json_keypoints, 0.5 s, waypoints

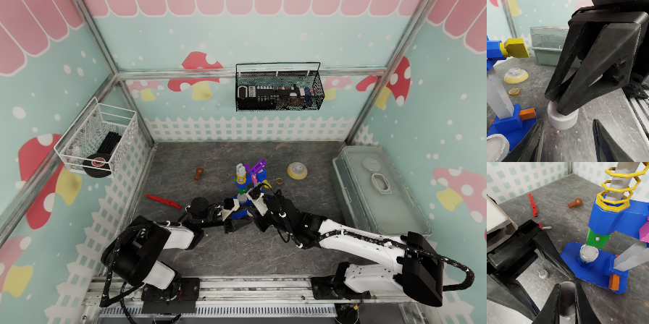R 235 11 173, 56 63 -54, 75 -66 0, 14. L 227 33 139, 18 -98 -12, -98 -18 2, 51. Camera -115 47 883, 63 -1 -78, -1 -100 0
{"right": {"points": [167.7, -63.9, 238.2, 222.2, 22.4, 173.0, 247.5, 0.0, 173.1]}, "left": {"points": [205.6, 149.9, 153.2, 191.8, 26.2, 140.0, 261.6, 38.9, 138.4]}}

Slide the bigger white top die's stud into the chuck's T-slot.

{"right": {"points": [167.7, -63.9, 238.2, 227.4, 17.8, 173.0, 242.3, 4.5, 173.1]}, "left": {"points": [212.4, 136.1, 158.8, 200.3, 12.2, 146.9, 268.9, 25.3, 146.5]}}
